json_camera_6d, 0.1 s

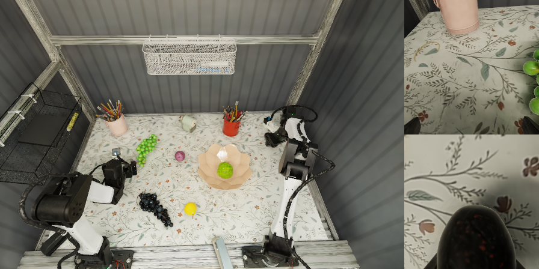R 368 43 1078, -11 41 90, 91 -33 27, 51. L -386 136 974, -25 -38 89, 97 -9 24, 97. Camera 878, -1 -63 -77
{"right": {"position": [0.368, 0.043, 1.078], "rotation": [-0.408, -0.849, 0.336, 0.906, -0.330, 0.266], "gripper": 0.051}, "left": {"position": [-0.386, 0.136, 0.974], "rotation": [0.011, -0.920, -0.391, 0.968, -0.088, 0.236], "gripper": 0.097}}

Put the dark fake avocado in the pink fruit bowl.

{"right": {"position": [0.369, 0.034, 1.058], "rotation": [-0.406, -0.846, 0.346, 0.906, -0.323, 0.274], "gripper": 0.047}, "left": {"position": [-0.387, 0.136, 0.974], "rotation": [0.011, -0.920, -0.392, 0.968, -0.089, 0.236], "gripper": 0.097}}
